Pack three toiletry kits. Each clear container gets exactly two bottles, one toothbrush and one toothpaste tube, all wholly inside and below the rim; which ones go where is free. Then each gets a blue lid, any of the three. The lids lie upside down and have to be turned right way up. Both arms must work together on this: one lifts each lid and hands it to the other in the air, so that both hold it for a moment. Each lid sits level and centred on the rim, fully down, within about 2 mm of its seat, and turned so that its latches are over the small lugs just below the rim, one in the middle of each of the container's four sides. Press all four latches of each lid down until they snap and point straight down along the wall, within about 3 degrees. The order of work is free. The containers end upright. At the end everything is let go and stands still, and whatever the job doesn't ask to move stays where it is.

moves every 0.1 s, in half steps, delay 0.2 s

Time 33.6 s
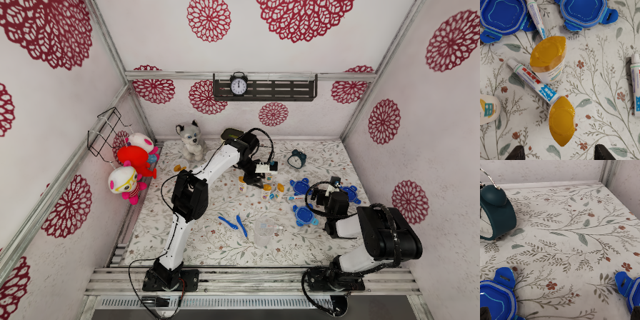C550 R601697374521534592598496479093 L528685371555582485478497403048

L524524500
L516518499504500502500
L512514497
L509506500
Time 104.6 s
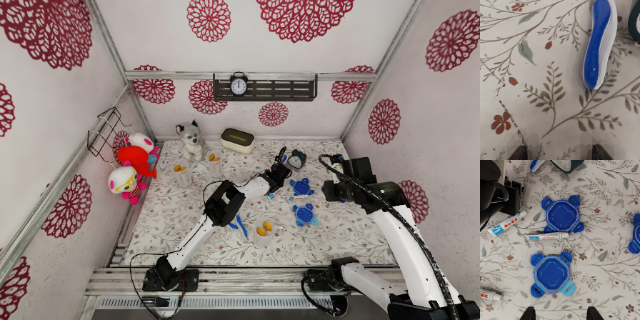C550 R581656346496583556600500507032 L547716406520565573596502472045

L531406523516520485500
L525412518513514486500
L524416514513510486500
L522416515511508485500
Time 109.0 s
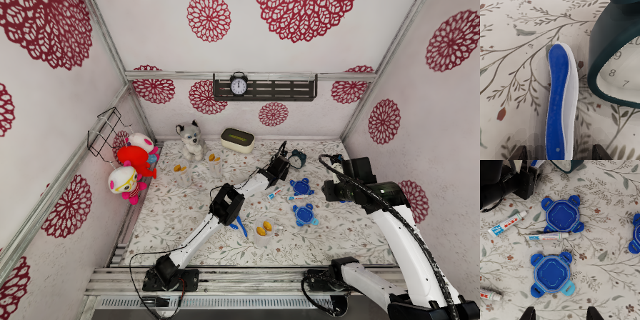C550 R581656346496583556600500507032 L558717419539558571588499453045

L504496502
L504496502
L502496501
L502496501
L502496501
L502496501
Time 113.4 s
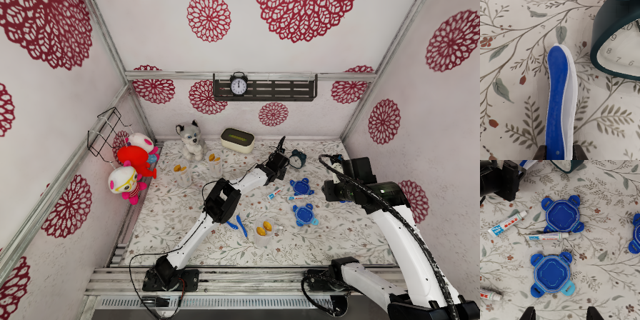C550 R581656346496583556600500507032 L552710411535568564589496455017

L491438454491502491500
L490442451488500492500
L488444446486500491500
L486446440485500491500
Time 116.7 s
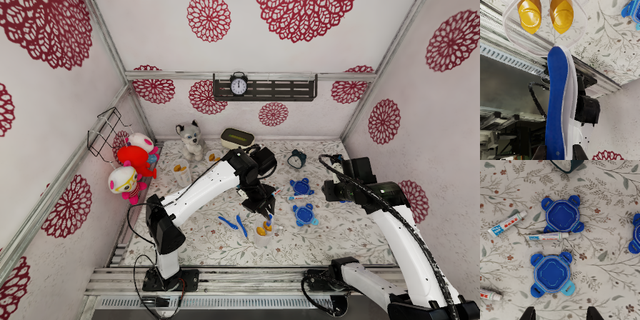C550 R581656346496583556600500507032 L526657321549581468569486571017

L495500487493502501500
L497496492
L495496496
L495498497
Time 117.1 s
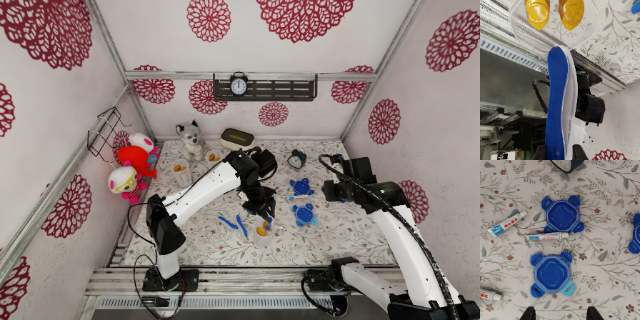C550 R581656346496583556600500507032 L526658319548580465570489571017

L496498498
hold
hold
hold
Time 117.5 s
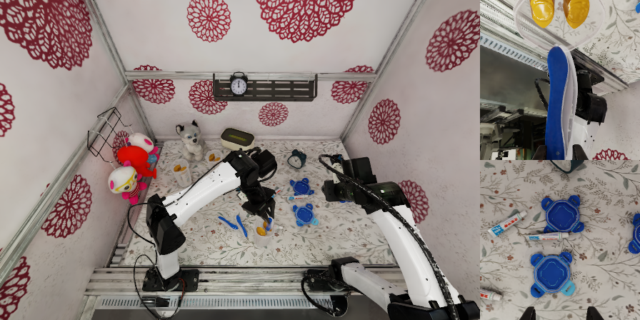C550 R581656346496583556600500507032 L526658318548580464570491571017

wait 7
L503500504504500497500
L506504505
L508514506504500495500
L510524507503500493500
L508538506
L510542507
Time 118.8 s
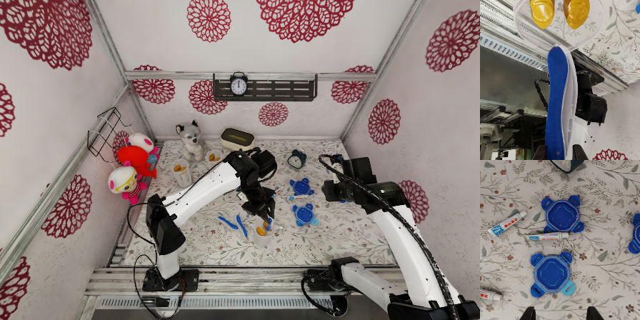C550 R581656346496583556600500507032 L526659318548580464570490571017

L512548508502500496500
L514550509
L514558509502500501500
L513566510501500503500
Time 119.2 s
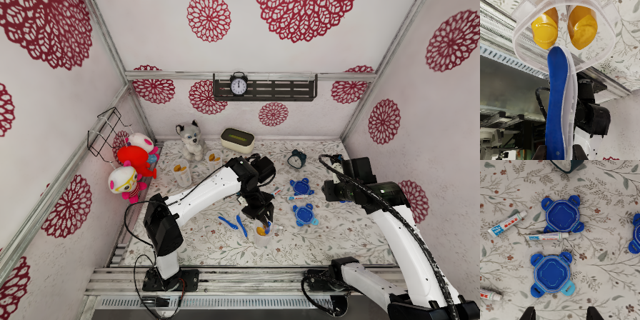C550 R581656346496583556600500507032 L526667318547580463570491571017

L513572510500500504500
L513582510498500508500
L511584510498500510500
L509582509497500512500
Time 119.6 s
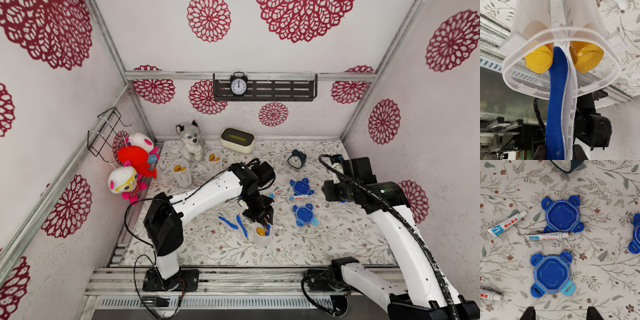C550 R581656346496583556600500507032 L526674319547580463570492571017

L504566506498500510500
L501554503498500510500
L499542502498500508500
L499534502498500508500
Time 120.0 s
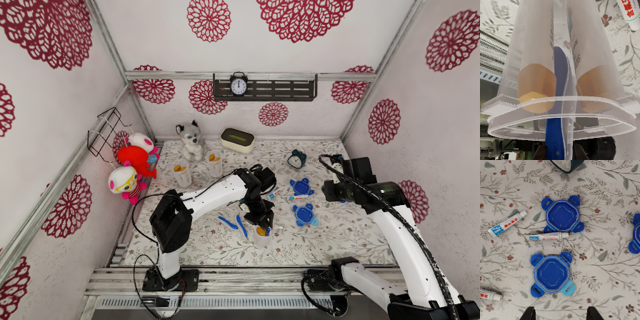C550 R581656346496583556600500507032 L527682319544581461570496571017

L499532502499498506500
L498530504499498506500
L499528502501500507500
L501526503501500507500
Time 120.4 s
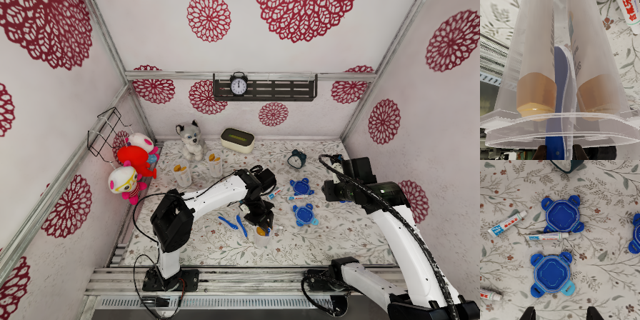C550 R581656346496583556600500507032 L527684319544581461570496571017

L499524502499500506500
L498518504
L496508503
hold
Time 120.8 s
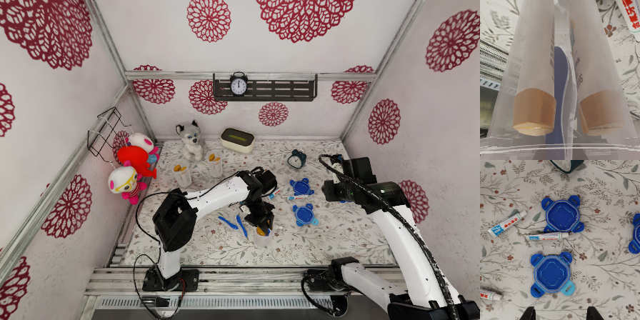C550 R581656346496583556600500507032 L527686319542582461571498571017

hold
hold
R500500500500500500513 L500500500500500500514
R500500500500500500513 L500500500500500500509
R500500500500500500507 L499500497
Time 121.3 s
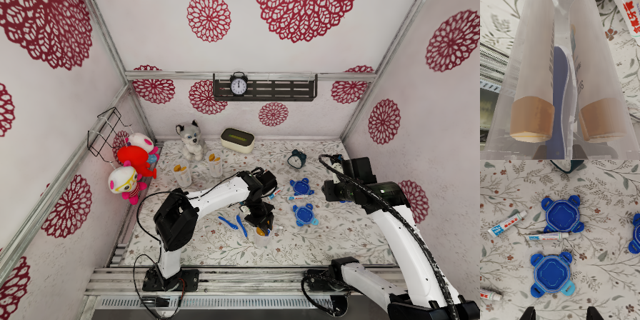C550 R581656346496583556600500507035 L527687319542582461571498571019

L497500496499500502500
R500500500 L495494496
R499498502 L494486495498500504500
R483500512500494500500 L491470496
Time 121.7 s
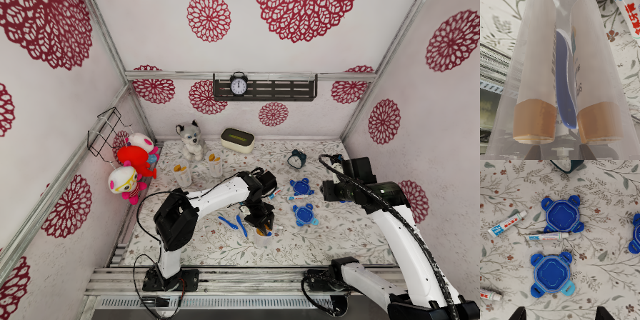C550 R581656346496583556600500507044 L527687319541582461571498571026

R469500523500488500500 L491454496
R429506544498474499500 L488436507505506498500
R396508562500466500500 L480428515512510493500
R358518566498456499500 L454430532526518486500
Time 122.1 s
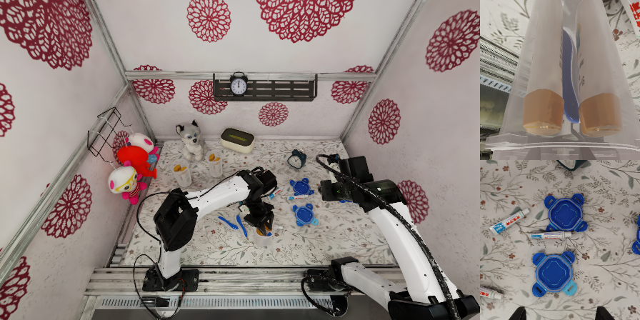C550 R579657348494584554599500510044 L526685319540583460571500571026

R339528566498452499500 L430432545539524478500
R327538549496452498500 L396430557556530475500
R323544534497452501500 L373434559567538474500
R322550512497454501500 L351444558579544482500
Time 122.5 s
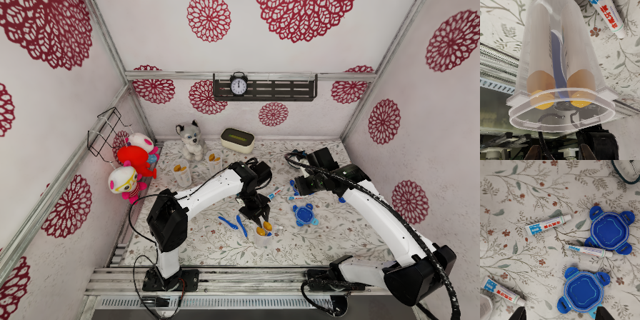C550 R556664356484588545594499535044 L520677324543584467575488565026

R324554499496454500500 L344448559590548487500
R326560480496456500500 L337452556598552499500
R329566468496456500500 L335450555604554509500
R339574448495456497500 L335450555605554525500
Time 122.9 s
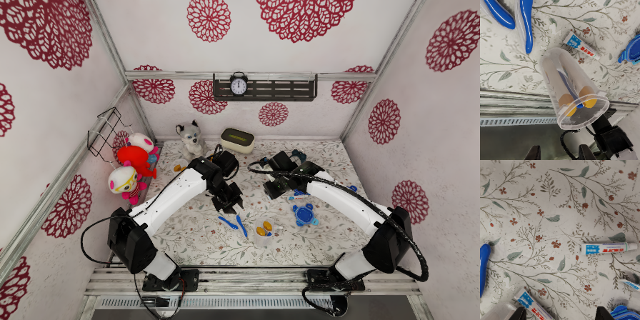C550 R529675357476591535582499558044 L496669333548587492580461545026

R344578438495458497500 L332452556605554540500
R364574432495462496500 L330454551597552557500
R383572430495466496500 L329456548589548570500
R417552446496474498500 L346462536570540573500
